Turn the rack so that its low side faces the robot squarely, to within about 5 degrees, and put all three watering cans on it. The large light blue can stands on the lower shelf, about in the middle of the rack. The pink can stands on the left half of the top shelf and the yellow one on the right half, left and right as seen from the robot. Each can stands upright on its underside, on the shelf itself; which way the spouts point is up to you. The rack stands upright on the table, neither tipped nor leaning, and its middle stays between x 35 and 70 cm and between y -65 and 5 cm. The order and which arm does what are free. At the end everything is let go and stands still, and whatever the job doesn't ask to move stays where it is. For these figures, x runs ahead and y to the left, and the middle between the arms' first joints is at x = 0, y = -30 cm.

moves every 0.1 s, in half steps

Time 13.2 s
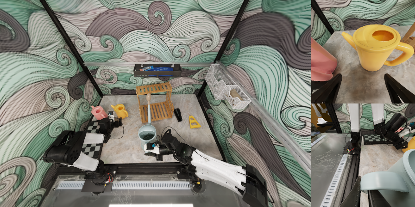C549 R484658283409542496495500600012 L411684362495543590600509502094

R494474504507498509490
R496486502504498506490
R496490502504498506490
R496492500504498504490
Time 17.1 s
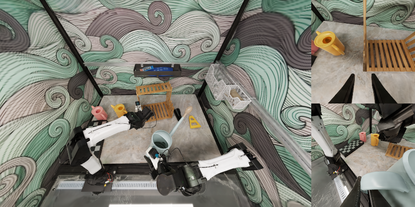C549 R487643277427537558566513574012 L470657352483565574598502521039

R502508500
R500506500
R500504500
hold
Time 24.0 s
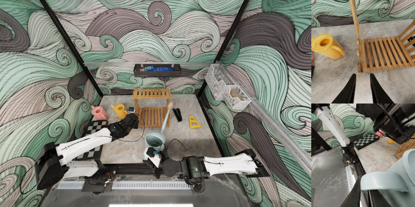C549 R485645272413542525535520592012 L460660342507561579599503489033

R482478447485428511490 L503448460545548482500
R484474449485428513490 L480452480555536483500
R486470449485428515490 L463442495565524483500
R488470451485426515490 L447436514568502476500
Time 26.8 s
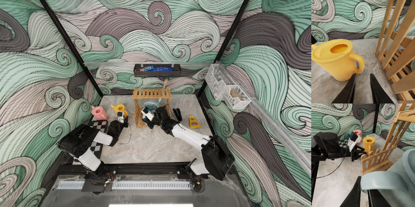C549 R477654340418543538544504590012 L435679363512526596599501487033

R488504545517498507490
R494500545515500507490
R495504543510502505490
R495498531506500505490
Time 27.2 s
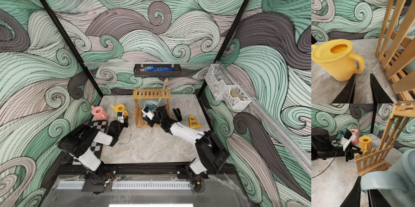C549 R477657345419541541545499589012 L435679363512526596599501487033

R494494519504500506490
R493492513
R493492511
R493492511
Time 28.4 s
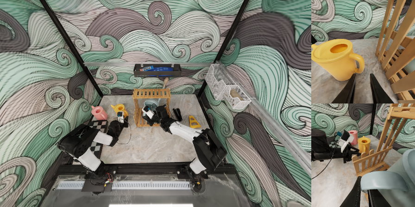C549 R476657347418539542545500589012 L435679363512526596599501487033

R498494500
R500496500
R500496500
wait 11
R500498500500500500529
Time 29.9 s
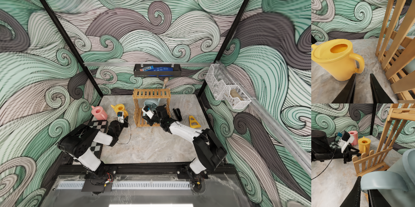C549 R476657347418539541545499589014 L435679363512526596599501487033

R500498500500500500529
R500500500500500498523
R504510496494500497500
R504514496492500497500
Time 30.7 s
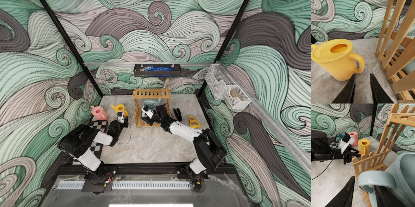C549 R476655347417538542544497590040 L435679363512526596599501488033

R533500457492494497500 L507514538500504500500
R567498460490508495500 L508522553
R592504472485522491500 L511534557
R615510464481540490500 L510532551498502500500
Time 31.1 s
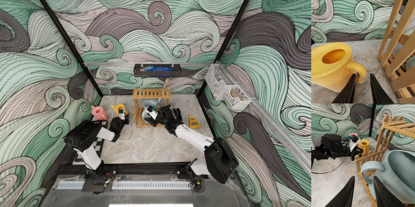C549 R485649342419538545548498588040 L435681371511525596599501488033

R626514451479550488500 L508526549
R630512427481556490507 L507518532
R632504419483560491507 L505516514
R620506418488554495518 L504518500
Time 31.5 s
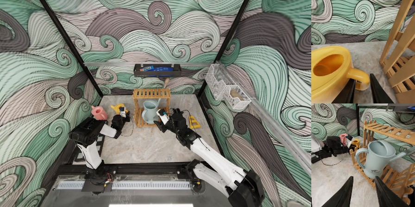C549 R504641331432537564568498574049 L436681377511524596599500489033

R606512421488548497515 L504520498
R579524437488534497518 L504520498
R556532449488522495510 L504522498
R532542473487514493505 L504518498496502502467
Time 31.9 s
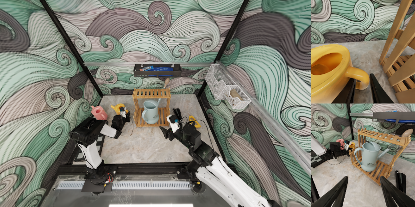C549 R515634319439531573577499564070 L436683376512525596599500488024

R517550491485510491500 L502512498498500502467
R508552501485508489500 L502502500500500500485
R504546504487506491500 L500500500500500500486
R502540502489504493500 L500500500500500500486
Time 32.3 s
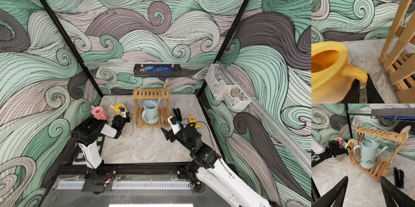C549 R516636318442533574579499562070 L436683376512526596599501487015

R500536502490502495500 L500496494492500503490
R500532502492502495500 L497490488482498505490
R500520502496502496500 L501446488482500505490
R500508500 L505402490486500505490
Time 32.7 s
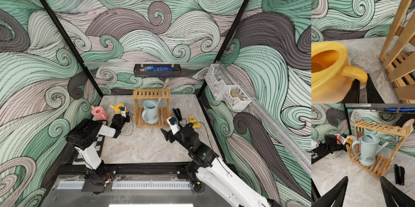C549 R516641319444538573579500561070 L436680375512531594599502487015

L510358495494500502490
L514340497
L515346493492502501490
L513360487488502503490
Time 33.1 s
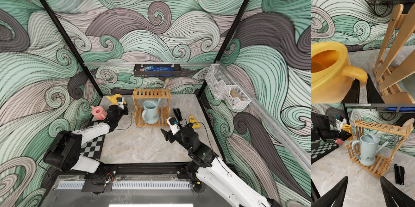C549 R516641319444538573579500561070 L439651377514526596599501486015

L513368483486502503490
L520366480486504503490
L534360479488508501490
L546354476492512501490
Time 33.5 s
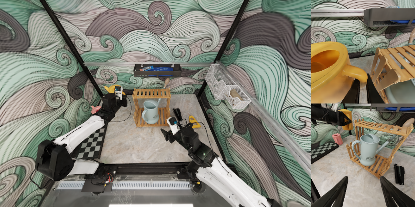C549 R516641319444538573579500561070 L444627378517528595598502482015

L570362474494520500490
L588372473496526500490
L616402476494534500490
L637434481492538503490
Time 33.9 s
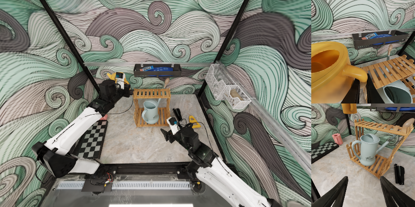C549 R516641319444538573579500561070 L459602377530522593595501469015

L651470481490542505490
L657484479492544505490
L647496480494542502490
L637498481496538502490
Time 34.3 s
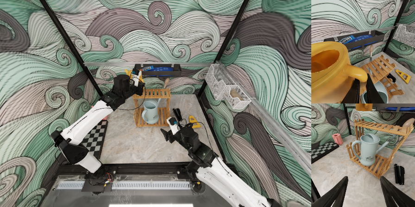C549 R516641319444538573579500561070 L484600376549526583586501449015

L605496485498528500490
L579490489500520500490
L541486489502512498490
L517480489504506498490
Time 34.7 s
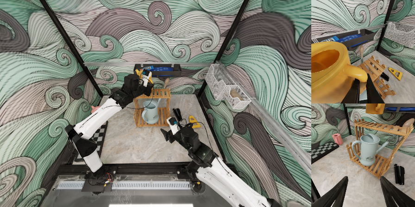C549 R516641319444538573579500561070 L496602376557528577580501441015

L503480488
L503478490
L503478490
L503478490
L501480490
L501480490
L499482492
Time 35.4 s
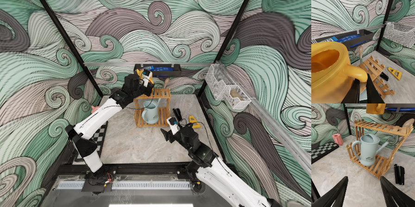C549 R516641319444538573579500561070 L497602375558527577580501440015

L498482494
L496486494
L496490496
L496492496
L496492496
L496492496
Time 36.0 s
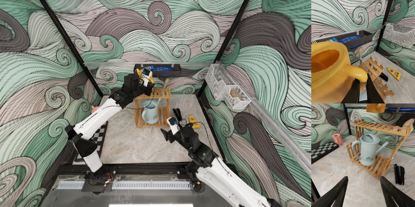C549 R516641319444538573579500561070 L497600375558526577580501439015

L496494496
L498496498
hold
L500506502
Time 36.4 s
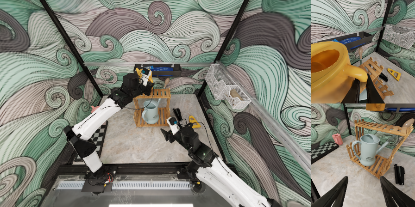C549 R516641319444538573579500561070 L497599374558525577580501439015

L500506502
L500506502
L500506502
L500506502
L500506502
L500506502
L500506502
L528510496496504502490
L553514488496508504490
L591508484500520502490
L618512490502530500490
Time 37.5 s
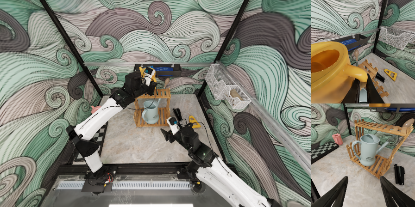C549 R516641319444538573579500561070 L505595371564523574576501435015

L609536511500528500490
L592554524500522500490
L564576519496514502490
L549580510498510502490
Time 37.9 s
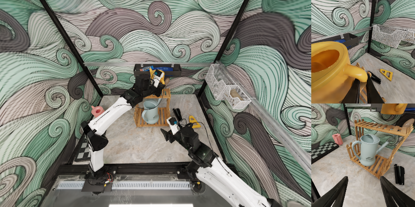C549 R516641319444538573579500561070 L516602373571524567568501427015

L534574501498506502490
L524568500498504502490
L514534501
L508504501504502496490
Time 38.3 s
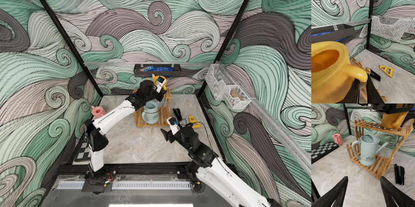C549 R516641319444538573579500561070 L519613373571528564567501426015

L504494500
L504494500
L504494500
L504494500
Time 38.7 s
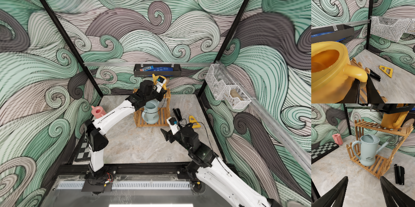C549 R516641319444538573579500561070 L520613373572528564567501425015

L502496502
hold
hold
hold
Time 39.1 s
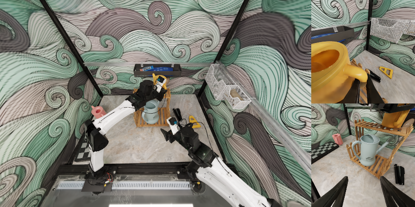C549 R516641319444538573579500561070 L520612373572526564566501425015

hold
hold
L500502500500500500517
L500502500500500500517
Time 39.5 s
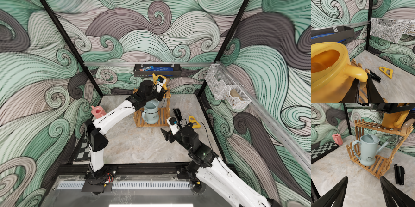C549 R516641319444538573579500561070 L520612373572526564566501425023

L500500500500500500514
hold
L498506498
L500506498
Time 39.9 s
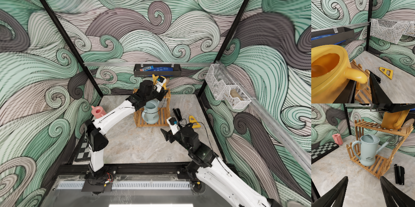C549 R516641319444538573579500561070 L520612373572525564566501425030

L485498483
L469488470500500500500
L442478457500498498500
L426462452503494494500
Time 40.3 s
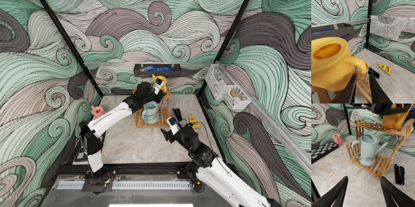C549 R516641319444538573579500561070 L515613368572528564566500425030

L398482458501486494505
L379510472498478496505
L361544489492466499507
L357560498488460499500
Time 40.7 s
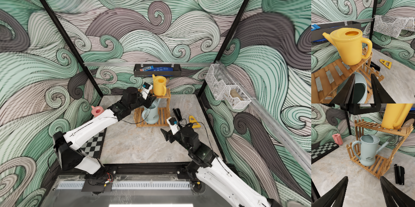C549 R516641319444538573579500561070 L496616360566529569572499431037

L359568498488454499500
L359568496490450499500
L359564494492446499500
L359564494492444499500
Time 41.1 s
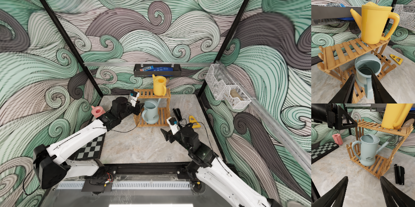C549 R516641319444538573579500561070 L474628356550536579585496448039

L357566494492442499500
L357570494492440501500
L359572492492438501500
L361570491492438501500
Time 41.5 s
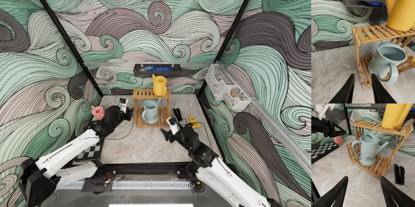C549 R516641319444538573579500561070 L454640352527540587596495472039

L361568493494440500500
L359568496494440500500
L359568500496444502500
L362568501496446502500
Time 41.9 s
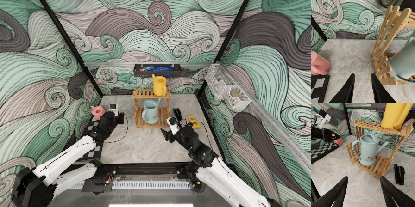C549 R516641319444538573579500561070 L433651350503544590600496499039

L364566507498448502500
L366564511500450504500
L365564515502450504500
L363568519500452504500
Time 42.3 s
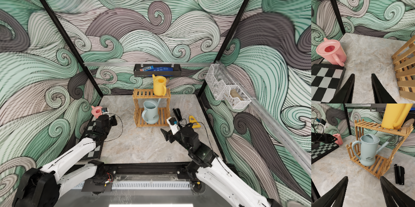C549 R516641319444538573579500561070 L412663351480545587597497524039

L371572521498454504500
L379568520498458504500
L405556516496466504500
L421548513496472504500
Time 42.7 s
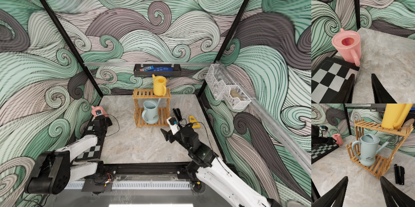C549 R516641319444538573579500561070 L394674353463548579590499543039

L452528508498482504500
L470516504498488504500
L484508499498492504500
L484510497496492504500
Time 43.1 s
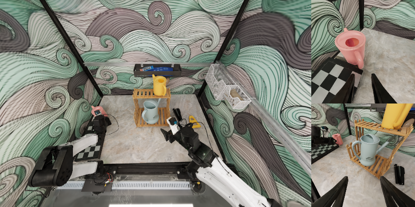C549 R516641319444538573579500561070 L391675354460547579589499546039

L484512495496492504500
L486514495494492504500
L488514495494494502500
L492512497496496502500
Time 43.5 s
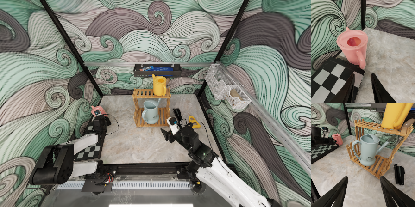C549 R516641319444538573579500561070 L390676354458548577588500548039

L494506499
L498504498
hold
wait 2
L500506520502504500500
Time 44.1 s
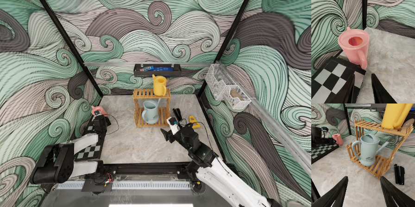C549 R516641319444538573579500561070 L389677354457548576587501549039

L497512542504508500500
L491522555504506500500
L488516567506506498500
L483504566510504497500
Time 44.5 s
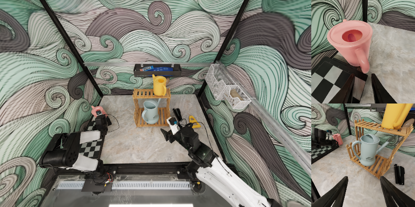C549 R516641319444538573579500561070 L386685359456551574587504549039

L479500560510500497500
L490494543508502499500
L498490530508504499500
L506484522508506497500
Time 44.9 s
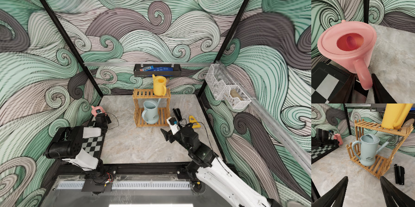C549 R516641319444538573579500561070 L383686363455550574586503551039

L507484517506504498500
L507488515504504498500
L507488515504504498500
L507490513504504498461
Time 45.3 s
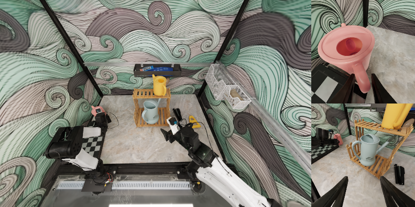C549 R516641319444538573579500561070 L384685365455548575587502550028

L507496507502504498461
L504500504500502498483
L502504498498500500485
L502504498498500500485
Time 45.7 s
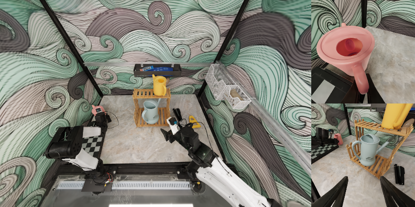C549 R516641319444538573579500561070 L384684365457548576587501549015

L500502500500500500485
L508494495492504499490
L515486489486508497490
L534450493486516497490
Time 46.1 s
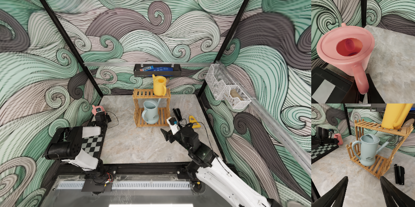C549 R516641319444538573579500561070 L385683365458551575588502548015

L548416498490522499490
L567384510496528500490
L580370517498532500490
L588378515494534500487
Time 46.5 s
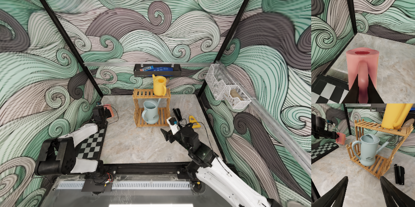C549 R516641319444538573579500561070 L394664369469550581593501536013

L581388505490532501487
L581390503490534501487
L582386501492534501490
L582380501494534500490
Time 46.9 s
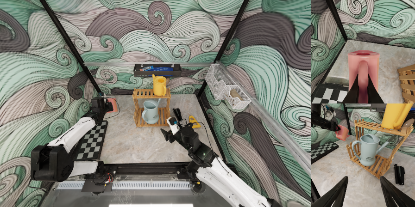C549 R516641319444538573579500561070 L407646373482551584598502520013

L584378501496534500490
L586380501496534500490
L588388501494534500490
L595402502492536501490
